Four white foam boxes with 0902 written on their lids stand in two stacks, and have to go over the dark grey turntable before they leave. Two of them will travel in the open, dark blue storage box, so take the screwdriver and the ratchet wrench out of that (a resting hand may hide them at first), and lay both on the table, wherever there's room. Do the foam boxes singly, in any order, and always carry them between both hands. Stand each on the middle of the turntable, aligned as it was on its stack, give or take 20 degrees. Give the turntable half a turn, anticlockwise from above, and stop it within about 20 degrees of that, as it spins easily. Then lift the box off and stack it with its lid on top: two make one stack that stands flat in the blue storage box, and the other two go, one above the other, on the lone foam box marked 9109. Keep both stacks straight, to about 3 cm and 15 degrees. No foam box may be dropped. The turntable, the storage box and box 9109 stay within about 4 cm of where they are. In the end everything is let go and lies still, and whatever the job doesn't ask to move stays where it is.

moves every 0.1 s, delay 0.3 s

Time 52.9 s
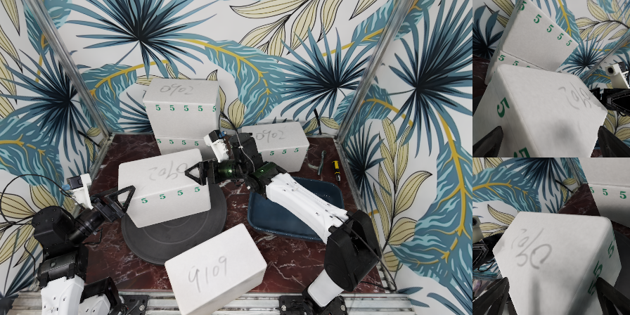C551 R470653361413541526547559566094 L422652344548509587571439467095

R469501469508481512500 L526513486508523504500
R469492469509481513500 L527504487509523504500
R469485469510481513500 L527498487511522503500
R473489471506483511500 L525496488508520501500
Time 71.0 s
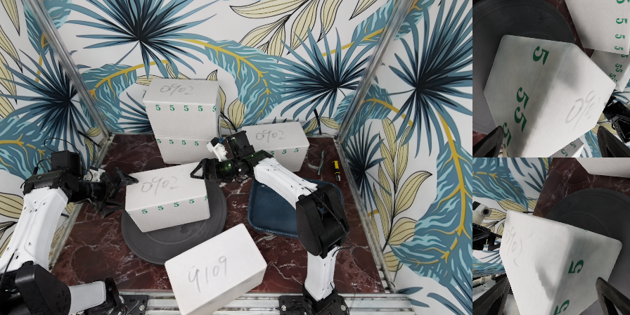C551 R471673369416554506552575541094 L418670351550576542553435554093

R499495498503499501500 L495495508505500501500
R498492499505499501500 L495494508505500501500
R498490499506499502500 L493493508506500502500
R498489499506498502500 L493492508506500502500
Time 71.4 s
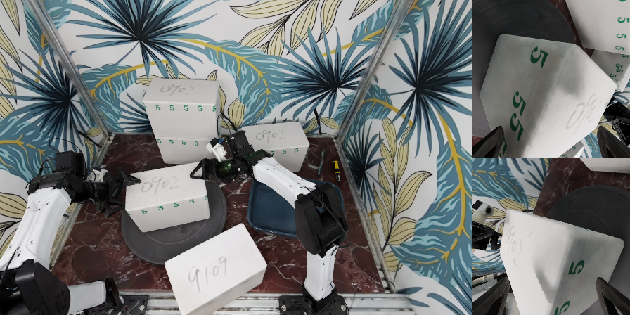C551 R471674368416554504551576540094 L419671351550575542553434554093

R498490499506499502500 L494491508506500502500
R498490498506499501500 L495491508506500502500
R498490498505499501500 L495491508506500502500
R498491498505499501500 L495491508506500502500
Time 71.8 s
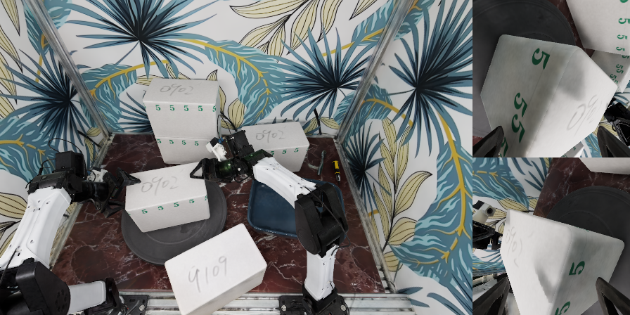C551 R471673368416554505551576540094 L419671352550575542553434554093

R499491498505499501500 L495491508506500502500
R499491498505499501500 L495492507506500502500
R500492499504499501500 L496495505505501501500
R501494499503500501500 L498497503503501501500
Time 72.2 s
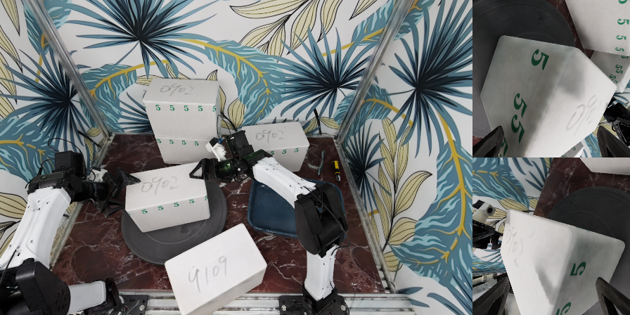C551 R470673368416554505551576541094 L418671352550575543553434554093

R501497500 L500498501
L501498500
R501504500 L501499499
R501505500 L502499499
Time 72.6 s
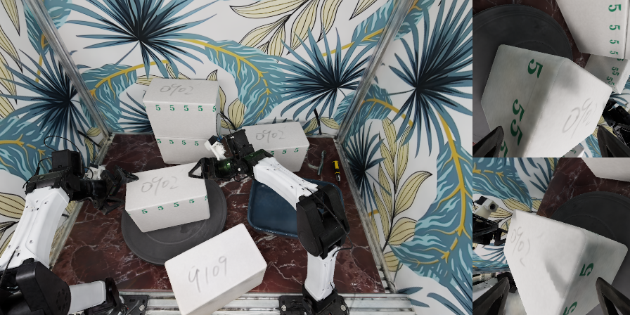C551 R470670368415552506549575545094 L417670354549574546554433551093

R501504500
hold
hold
hold
